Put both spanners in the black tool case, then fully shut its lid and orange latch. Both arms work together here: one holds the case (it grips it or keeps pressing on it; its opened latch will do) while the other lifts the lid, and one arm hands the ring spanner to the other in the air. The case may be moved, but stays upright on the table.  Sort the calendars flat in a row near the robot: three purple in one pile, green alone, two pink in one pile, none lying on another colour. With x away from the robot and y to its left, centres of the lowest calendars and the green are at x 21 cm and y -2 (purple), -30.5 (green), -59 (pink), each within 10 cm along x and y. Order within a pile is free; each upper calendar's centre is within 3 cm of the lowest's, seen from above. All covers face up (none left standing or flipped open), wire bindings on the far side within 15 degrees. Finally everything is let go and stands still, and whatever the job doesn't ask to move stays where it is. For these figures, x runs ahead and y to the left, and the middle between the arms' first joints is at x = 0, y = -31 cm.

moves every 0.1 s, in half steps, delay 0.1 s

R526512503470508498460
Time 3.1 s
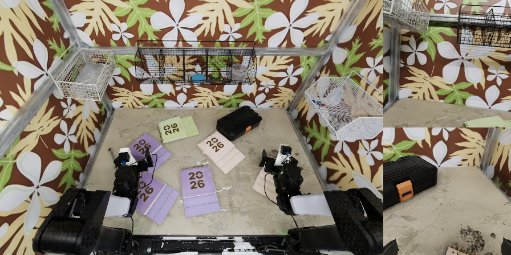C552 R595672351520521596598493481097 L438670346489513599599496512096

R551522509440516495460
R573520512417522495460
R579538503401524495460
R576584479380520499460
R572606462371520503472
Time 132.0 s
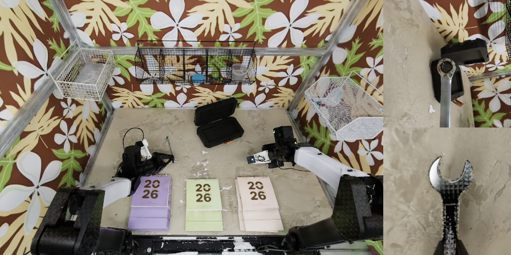C552 R580685356489591539477460588014 L483673339582529550537407493011

R363464644510480508490 L618354501554562450490
R365468635506482509490 L583354505553546462490
R367474625502482509490 L555374502547534471490
R371484615494486507490 L528410496535522481490
R373492606488488508490 L513434497527514487490
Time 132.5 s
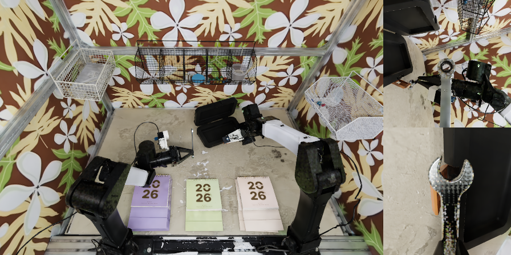C552 R553684385481590539464457583014 L499662340596504528512404473011

R406516578488494508490 L506444501522508492490
R437540548491498506490 L505446503524504493490
R470548518491502504490 L503446505522504494490
R477540520495502505490 L503448507522502494490
R476522526503502507490 L503452505520502494490
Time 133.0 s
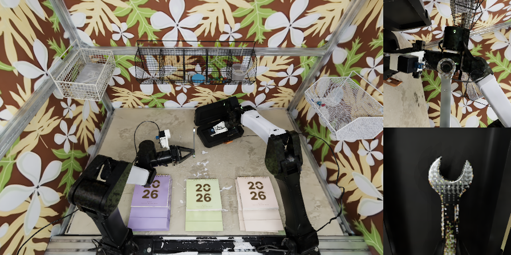C552 R543695396481593531462464585014 L499660340597502526510405470011

R473506531507502508490 L502462502515502495490
R477498524507502508490 L500474498511500496490
R477498520507500508490 L498482500506500499490
R481498512505500507490 L498492500
R481498510505500507490
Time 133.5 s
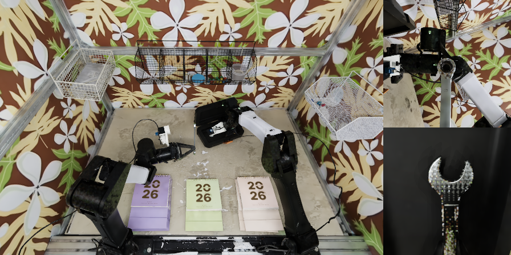C552 R542696398480593532462463585014 L500655341597497525507408462011

R481498510505500505490 L500508502
R481498510505500505490 L500510502
R482498508503500505490 L500508502
R485500505 L500508502
R487500503 L500506502
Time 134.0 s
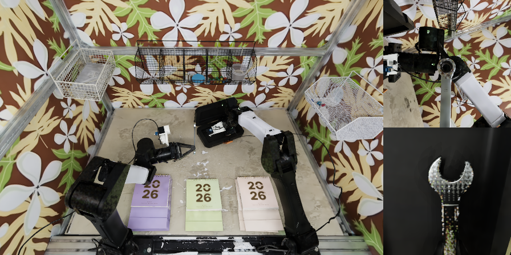C552 R540696400479592534463461584014 L500655340597498525507407463011

R492500500
R494500499
R497500497
hold
hold
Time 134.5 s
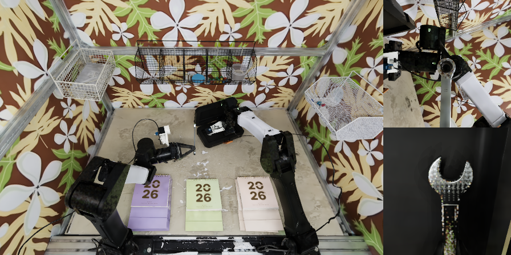C552 R539695400478591534463460584014 L500655341597498525508407463011

hold
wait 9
R502500498500500500516
R502500498500500500516
R502502498500500500513
R504502499
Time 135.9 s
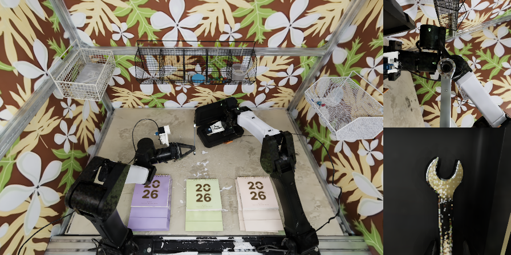C552 R539695400477591534463460584028 L500655341597498525508407463011

R505502497
R504502499
R514468484
R521434470
R521412458498510510500
R515388460501518523500
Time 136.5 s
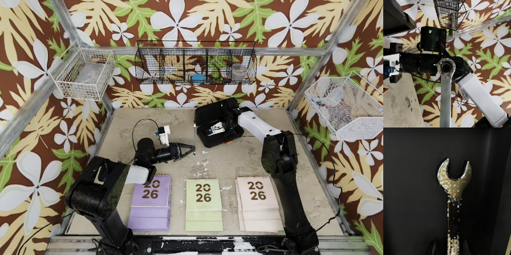C552 R540695395478593529463464586028 L500655341597498525508407463011

R499382475506536546500
R485386484510550566500
R477398493511562580532
R471402504512568586532
R463394512509566592517
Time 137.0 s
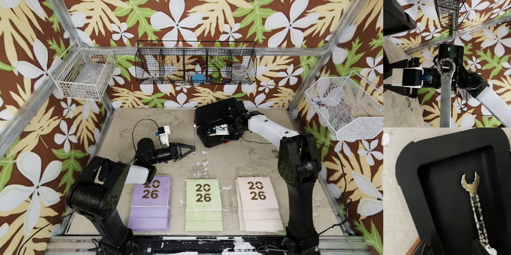C552 R539686383462587530494465594051 L500655341597498525508407463011

R457384517508562598500
R457376517503558601500
R460372514498552604500
R459368510492544605500
R458366505486536605500
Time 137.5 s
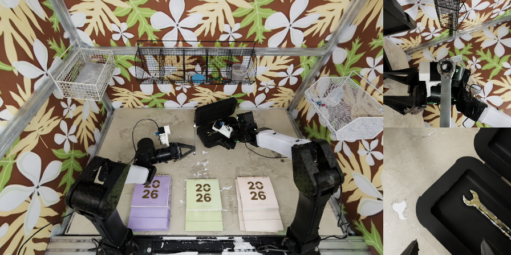C552 R532680376434563541547492588060 L500655341597498525508407463011

R459362499481526606500
R460360494477520608500
R462358488470508602500
R463354482465498597500
R464352478460486592500
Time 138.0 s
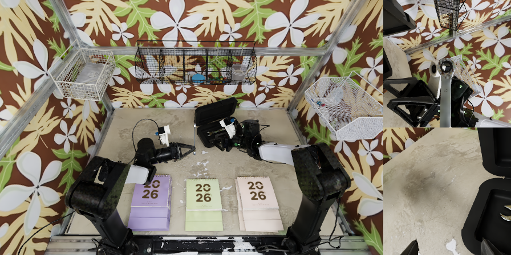C552 R524670370413531539549547573060 L500655341597498525508407463011

R466364468455480586500
R468382460448468571500
R469400454443460557500
R476412458447458546500
R479412465457462538500
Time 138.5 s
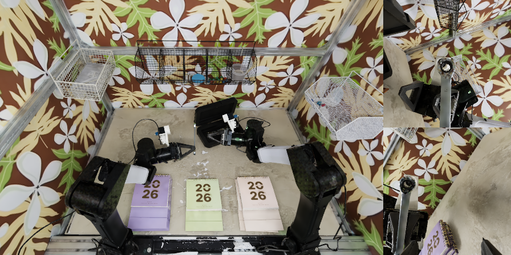C552 R518657362402504517512587548060 L500655341597498525508407463011

R483420476475472529500
R486428481489480522500
R491440492503488517500
R498448502512496513500
R500454508516500510500
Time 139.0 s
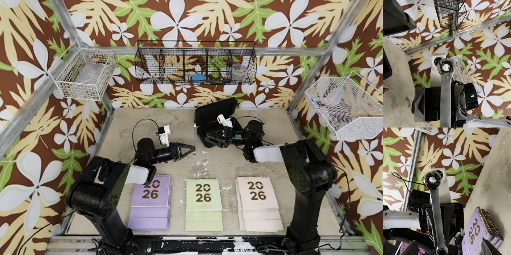C552 R515651358400495503496596529060 L500655341597498525508407463011

R500458508517502508500
R500460510519504508500
R501462513519504508500
R502466511519504506500
R502478509513504505500
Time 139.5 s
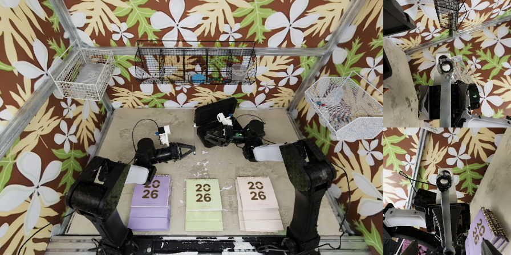C552 R515647358400492502493594534060 L500655341597498525508407463011

R503490505506504501500
R503496505
R501498504
R501498504
R501498504
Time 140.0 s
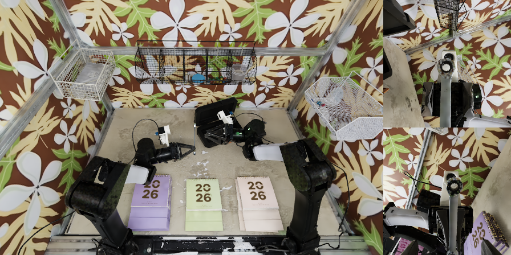C552 R515646358400491502493593536060 L500655341597498525508407463011

hold
hold
hold
R502496498
R476496497
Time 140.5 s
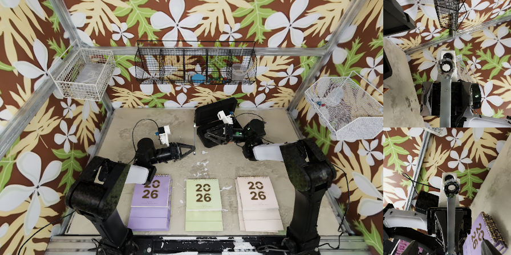C552 R515647359400492503493593536060 L500655341597498525508407463011

R452496494
R436494494
R430496493
R443500500
R454508506
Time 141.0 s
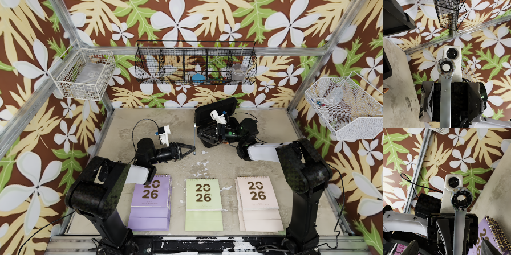C552 R505644357400491502492592538060 L500655341597498525508407463011

R472516508
R482520506
R491526504495502497476
R491526504495500497476
R491524502496500499487
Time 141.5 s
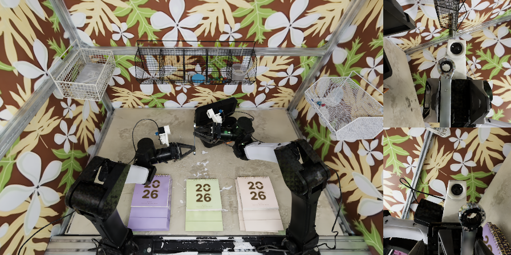C552 R502644358400491504493592538037 L500655341597498525508407463011

R492522500
R492518498
R495508497
R498496498502498500464
R500494498502498500464
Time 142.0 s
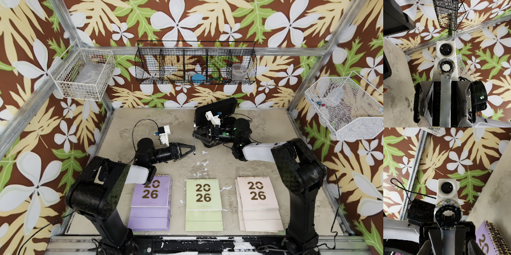C552 R501647358400492504494593536014 L500655341597498525508407463011

R500496498500500500487
R500496498500498500490
R500496500500498500491
R500496498500498500491
R500496500
R500496500
R500496500
R500496500
R502496500
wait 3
L500502500500500500526
L500500502500500500526
L500500502500500500520
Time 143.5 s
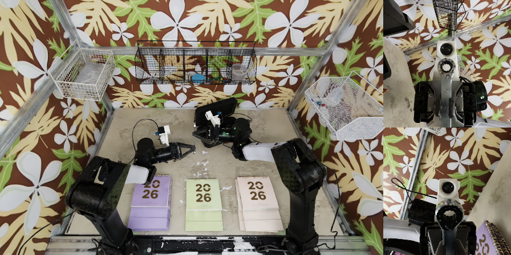C552 R501646358400492503493593536011 L500655341597498525508407463035

hold
R528506502 L470498496
R554510504 L441498489
R570524515481520494490 L437508517523492507500
R580536529461540490490 L450512541544486516500
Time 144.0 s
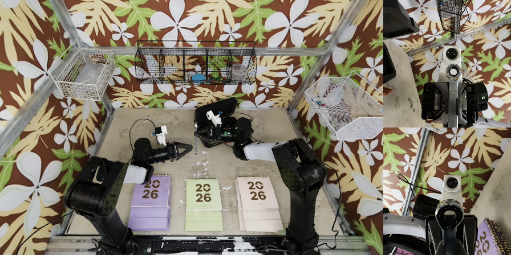C552 R506648359400493505495594534011 L493657342596499528510407464036

R574540538447556482490 L480516575569482531500
R570540554441566479490 L493526607581478542500
R572552563434572472490 L495534630587472551540
R578572568428576464490 L491542637588468556540
R586590567423576457490 L491548637587472564529
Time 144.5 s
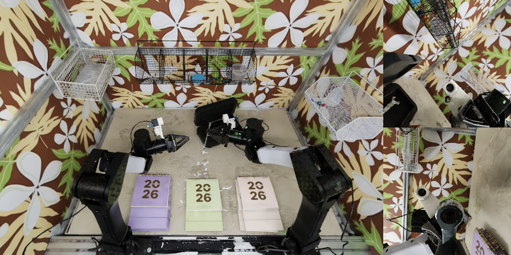C552 R519654368409512539513599499011 L491662362591505540534437430075

R590596566422576453490 L491548635583476571510
R594590565426572445490 L492546631580478576505
R598586558429568440490 L493546627577480578500
R604592551429566432490 L495548607564486573500
R607614543424562426490 L495548591551490566500
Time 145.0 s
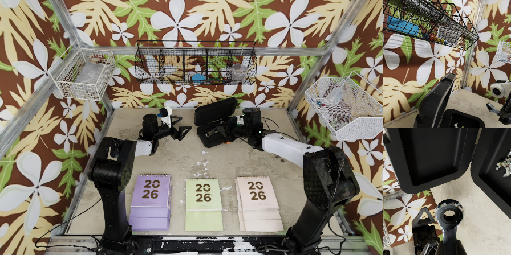C552 R532661385440553560528584454011 L489668390580517557558497419084

R606640529421558422490 L493538562536494553500
R605648514419552419490 L495526542527496538500
R582644501438536438490 L497518522515498524500
R560632497456522456490 L500514510507498514500
R539616482469512473490 L501510506503500507500
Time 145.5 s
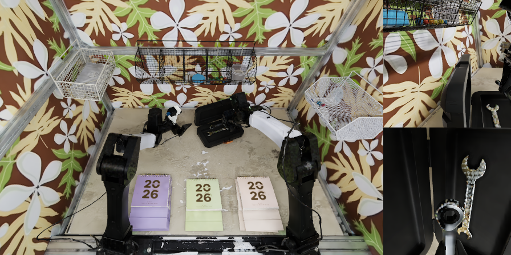C552 R545681397481586548535551422011 L488672398574525562558524422084

R522592492479506481490 L503504505
R512566503488504487490 L503502505
R509552508494504491490 L503500503
R508538502495502493490 L503500503
R509530498495502493490
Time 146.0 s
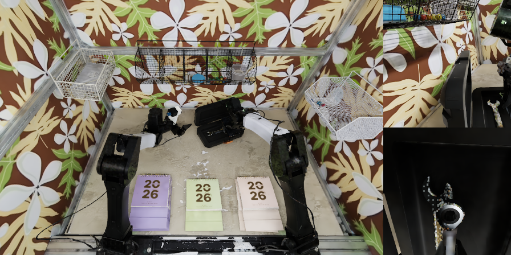C552 R546692398486590542536544418011 L488672398574526562557525422084

R509524498495502493490
R509522496495502493490
R509522496495502493490
R509524494495502493490
R508522493495502493490
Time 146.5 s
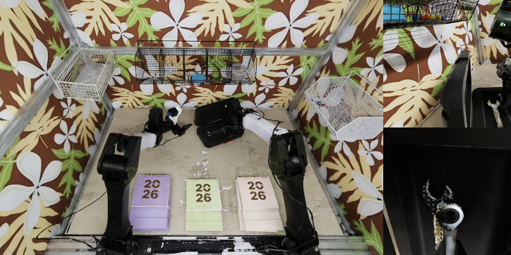C552 R546693398487590542536544417011 L488672399574526562557525422084

R506516493
R503508495
R501502494
R499502494
R499502496
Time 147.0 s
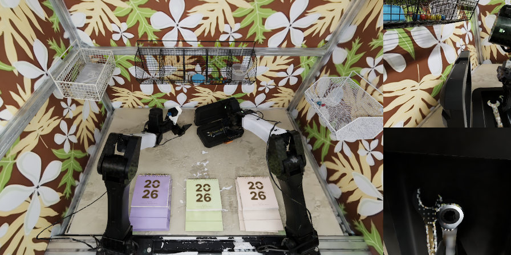C552 R548694398489591541536542417011 L488672399574526562557525422084

R497502495
R497502497
hold
hold
hold
hold
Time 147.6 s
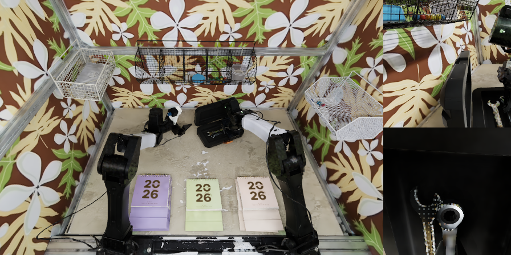C552 R547695397489591540536541416011 L488672399574526562557525422084

hold
R500500500500500502518
R500500500500500502518
R500500500500500502515
hold
hold
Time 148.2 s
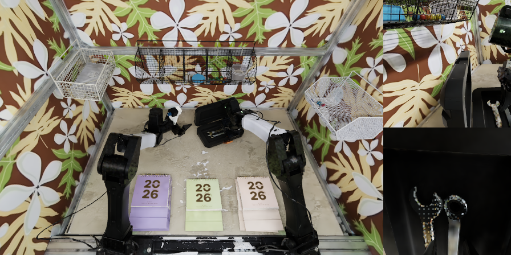C552 R547695397489591540536541416028 L488672399574526562557525422084

hold
R506464483
R509430467
R509412451507486495500
R506394444516474491500
R494406441530450482500
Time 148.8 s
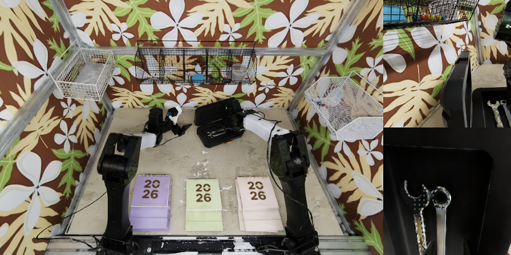C552 R549689391489592539539540417028 L488672399574526562557525422084

R481430445542428474500
R474456449550416466472
R472462459557412463472
R471460471564410460491
R472454480570410460500
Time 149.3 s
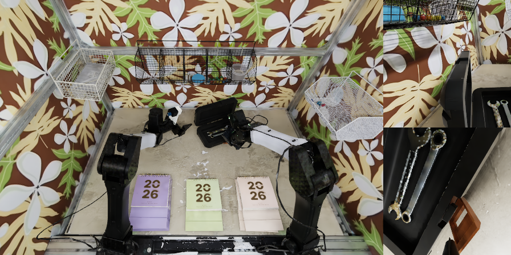C552 R545687374483586547578541453000 L488672399574526562557525422084

R474462488575414457500 L519500508
R473474492578418453500 L539498517502498500500
R474484497580420450500 L555500522
R474488498582422450500 L561504521
R472484516577432457500 L557506522
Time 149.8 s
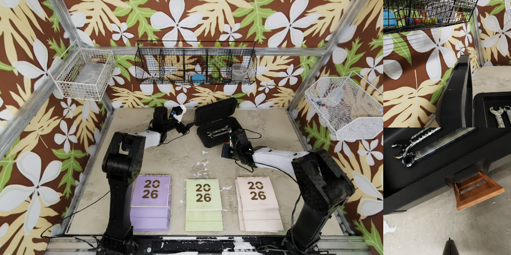C552 R542695364475575561597521513000 L496671402575524562556528422084

R469480532571442466500 L548508523494496501500
R463482558556462479500 L533510517492494500500
R466498562537478488500 L522514511492494500500
R472496555526488495500 L515516489502500511490
R475482552520494500500 L515516470514504521490
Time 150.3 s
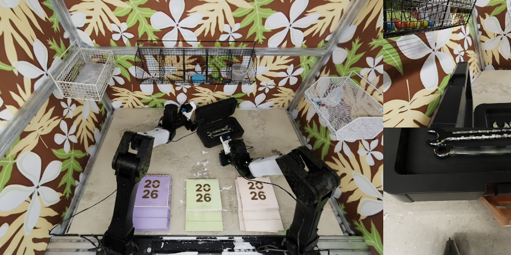C552 R537699370469563572592501539000 L504670405574523563557530423080

R485482530514496501500 L519520451531510535495
R490482518510498500500 L522518435546514545500
R493484513510498502500 L522500435559518549500
R493482513510498502500 L526484436565522551500
R493482513510498502500 L526488444569524552494
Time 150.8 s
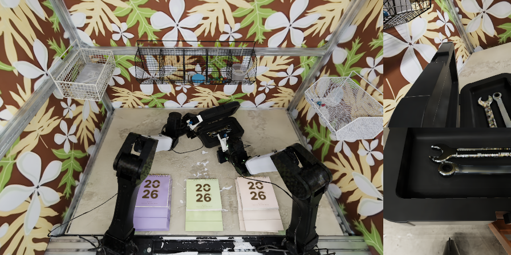C552 R536699372468561573592500540000 L507678397572529563539558429075

R496482511508498502500 L523494450568524554494
R496484511508498502500 L515500458570524554493
R496488509506500501500 L510502463570522554500
R496490507 L507504469569520552495
R499494504 L506508473567520549500
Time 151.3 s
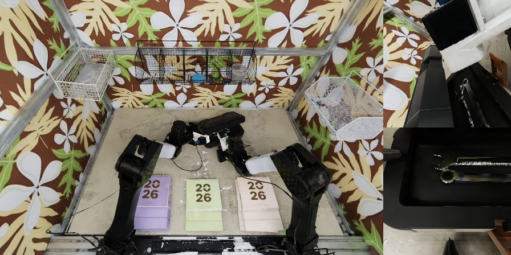C552 R535697374468558574591499540000 L511681390573529562505588453065

L502514472553516540495
L496520471541512529500
L496524472525506518500
L499530475514502511500
L498524481507502506500
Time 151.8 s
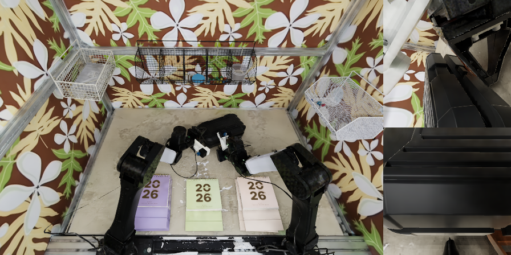C552 R535697374467558575591499540000 L512683386573526563486596477060

L494520482
L482520478
L472520476
L460520469493502503500
L448520464491502502500
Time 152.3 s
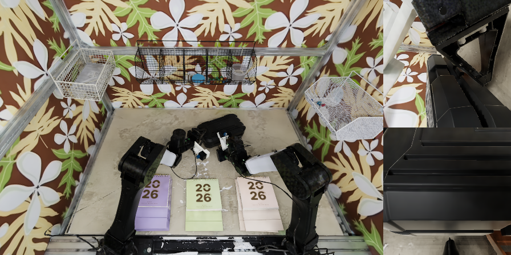C552 R535697374468558575592499540000 L511683384574522564486597483060

L433520461489502504500
L427518460489502504500
L451498469494504501500
L480474479
L499462487505506497500
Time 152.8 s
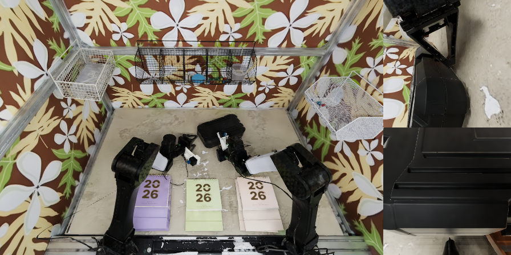C552 R535697374468558575592499540000 L500689380572529564484596475060

L501468486505506497500
L501472486502504498500
L501474486
L500476490
L501488494
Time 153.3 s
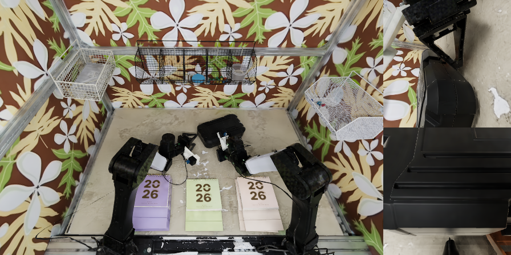C552 R535697374468558575592499540000 L500684379573526563485596478060

L499504494
L499514496
L498512498
L498508500
L500506500
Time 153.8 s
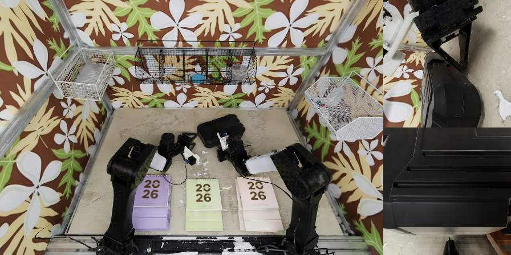C552 R536697374468558575592499540000 L500684378574526562485596478060

L500504500
hold
hold
R516500475 L483486494500500500518
R531498449502498500500 L468468487500500500518
R547496432 L453448482502500500509
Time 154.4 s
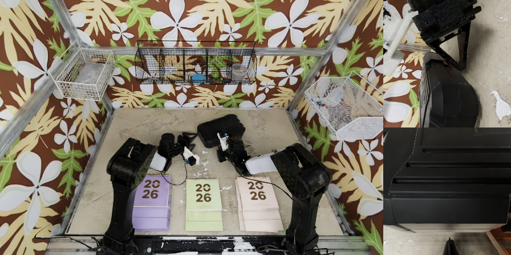C552 R537699370468560573592499540000 L499685377573528562484596475077

R550480437505496503500 L448430485
R556482467500496500500 L456436486
R563482493494498499500 L465454484
R558486508490498498500 L475476484
R548494504487496495500 L482488488
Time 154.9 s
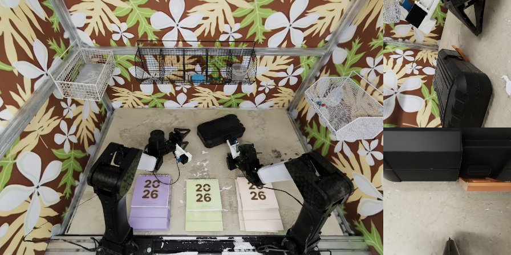C552 R550697363471562572592499538000 L490673375573526563485596479077

R529496500488492497500 L490494492
R516494501492492498500 L495496497
R502492509496492499500 L495496497
R492490519498494502500 L496494499
R485488530 L496494501
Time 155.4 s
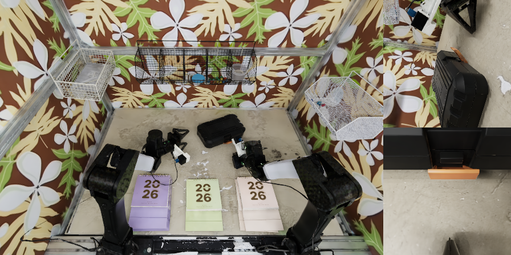C552 R554698364471567568592499540000 L489673374573527562484596477077

R485494534 L496492501
R485506532 L496492501
R488514528494496499500 L496492501
R489508522
R492502517
